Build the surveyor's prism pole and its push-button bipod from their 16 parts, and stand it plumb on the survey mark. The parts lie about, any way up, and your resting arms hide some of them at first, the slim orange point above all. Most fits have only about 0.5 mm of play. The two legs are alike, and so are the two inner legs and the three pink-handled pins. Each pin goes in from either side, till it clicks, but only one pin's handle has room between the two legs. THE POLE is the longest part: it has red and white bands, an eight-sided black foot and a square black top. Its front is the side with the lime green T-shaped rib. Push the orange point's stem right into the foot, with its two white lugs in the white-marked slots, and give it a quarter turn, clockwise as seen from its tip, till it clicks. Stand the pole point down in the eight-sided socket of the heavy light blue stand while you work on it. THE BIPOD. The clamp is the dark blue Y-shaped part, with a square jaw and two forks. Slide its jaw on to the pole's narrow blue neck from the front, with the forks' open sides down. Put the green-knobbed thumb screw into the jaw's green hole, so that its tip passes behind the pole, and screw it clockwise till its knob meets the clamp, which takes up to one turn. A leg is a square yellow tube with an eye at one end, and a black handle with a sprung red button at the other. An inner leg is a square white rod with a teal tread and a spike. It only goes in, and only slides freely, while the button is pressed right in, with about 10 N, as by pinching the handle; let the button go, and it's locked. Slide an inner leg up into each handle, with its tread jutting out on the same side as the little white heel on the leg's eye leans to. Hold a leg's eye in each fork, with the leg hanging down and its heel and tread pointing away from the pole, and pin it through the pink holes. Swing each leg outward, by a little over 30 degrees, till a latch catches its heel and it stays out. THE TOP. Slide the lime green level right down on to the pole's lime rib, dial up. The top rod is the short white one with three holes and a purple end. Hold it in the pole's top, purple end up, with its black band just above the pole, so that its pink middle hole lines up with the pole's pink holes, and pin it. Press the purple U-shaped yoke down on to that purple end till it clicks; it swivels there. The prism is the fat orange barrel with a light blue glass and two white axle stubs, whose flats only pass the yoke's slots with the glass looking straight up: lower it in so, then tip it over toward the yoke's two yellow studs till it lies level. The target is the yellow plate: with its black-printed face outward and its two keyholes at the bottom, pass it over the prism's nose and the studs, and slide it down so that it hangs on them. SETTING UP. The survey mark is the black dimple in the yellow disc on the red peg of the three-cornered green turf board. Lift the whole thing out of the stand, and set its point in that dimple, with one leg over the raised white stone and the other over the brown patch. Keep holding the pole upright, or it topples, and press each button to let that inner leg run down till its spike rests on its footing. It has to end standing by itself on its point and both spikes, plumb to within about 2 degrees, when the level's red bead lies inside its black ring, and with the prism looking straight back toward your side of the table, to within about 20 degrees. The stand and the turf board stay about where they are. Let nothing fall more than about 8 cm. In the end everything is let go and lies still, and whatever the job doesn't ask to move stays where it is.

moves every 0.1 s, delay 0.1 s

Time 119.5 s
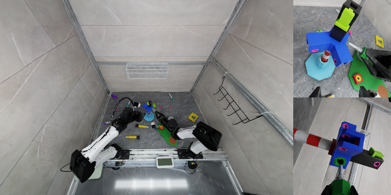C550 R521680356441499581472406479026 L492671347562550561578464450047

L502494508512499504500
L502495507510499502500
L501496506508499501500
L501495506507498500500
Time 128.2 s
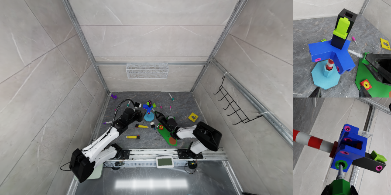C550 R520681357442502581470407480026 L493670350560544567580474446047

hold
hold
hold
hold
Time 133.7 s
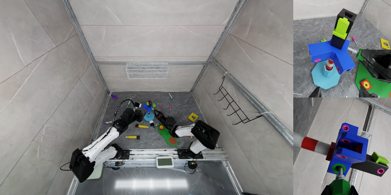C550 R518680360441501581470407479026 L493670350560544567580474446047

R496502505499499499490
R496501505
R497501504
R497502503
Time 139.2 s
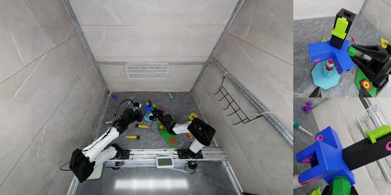C550 R514681365440502580544417535026 L493670350560544567580474446047

R504500496471500538490
R503500496475500533490
R503500496473500536490
R504500496469500541490
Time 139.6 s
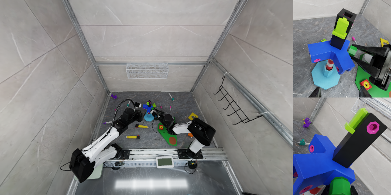C550 R514681365440503580568449553026 L493670350560544567580474446047

R503500496471500538490
R503500496475500533490
R503500496473500535490
R503500497469500540490
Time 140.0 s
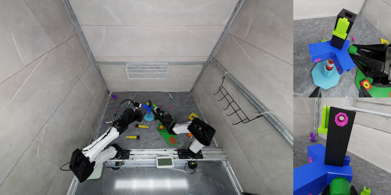C550 R514681365440503580579486560026 L493670350560544567580474446047

R503500497471500538490
R503500497475500533490
R503500497473500535490
R503500497470500540490
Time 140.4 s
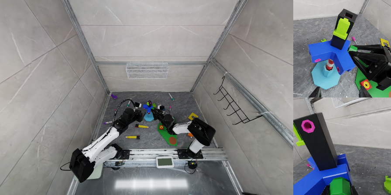C550 R514681365440502580575535556026 L493670350560544567580474446047

R503500497472500537490
R503500497475500532490
R503500497474500535490
R503499497470500540490
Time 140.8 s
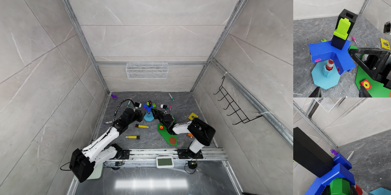C550 R514681365440502580559569543026 L493670350560544567580474446047

R503499497472500537490
R503499497476500532490
R503500497474500535490
R503500497470500539490
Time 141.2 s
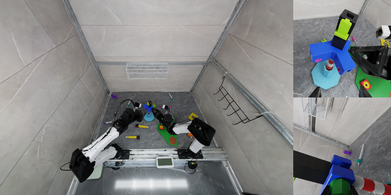C550 R514681365439502580530593520026 L493670350560544567580474446047

R502499498472500537490
R502499498476500532490
R502499498480500527490
R502499498482500524490
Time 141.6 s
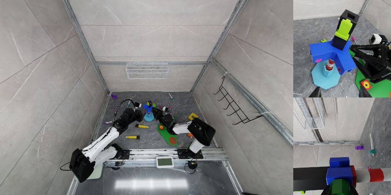C550 R514681365439502580496600494026 L493670350560544567580474446047

R502499498483500523490
R502499498483500522490
R501499498488500516490
R501499498493500509490
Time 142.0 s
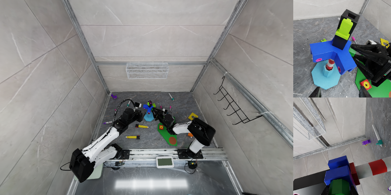C550 R514681365440502580471593476026 L493670350560544567580474446047

R501499497497500504490
R501499497
R501499498
R501500498
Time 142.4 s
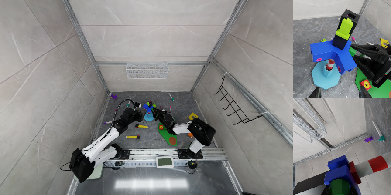C550 R514681365440502580467591473026 L493670350560544567580474446047

R501499498
R501500498
R501499498
R501500498
R501500498
R502500498
R502500499
R502500499
R502500499500500499514
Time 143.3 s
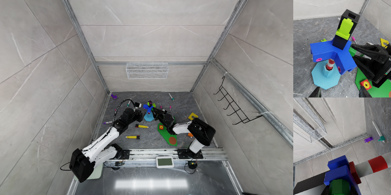C550 R514681365440502580468591474026 L493670350560544567580474446047

R501500499500500500512
R501500499500500500511
hold
R499502501
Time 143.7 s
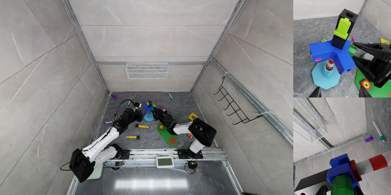C550 R515680364440502580468591474037 L493670350560544567580474446047

R499502501
R501502497501500501500
R503501493502501502500
R505502491
R505500491
R505496492
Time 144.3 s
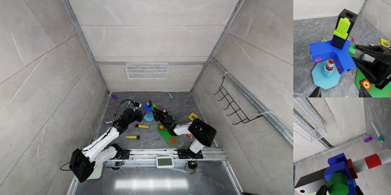C550 R516682362440502580468591474037 L493670350560544567580474446047

R505494492502500502500
R505491491502500503500
R504491491502500503500
R503493493502500502500
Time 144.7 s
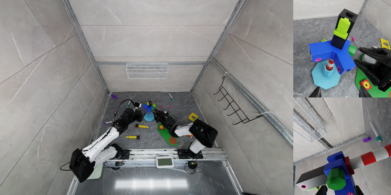C550 R518682360440502580468591474037 L493670350560544567580474446047

R501494496515501484500
R500494498529501466500
R500494498539501451500
R500495499545501443500
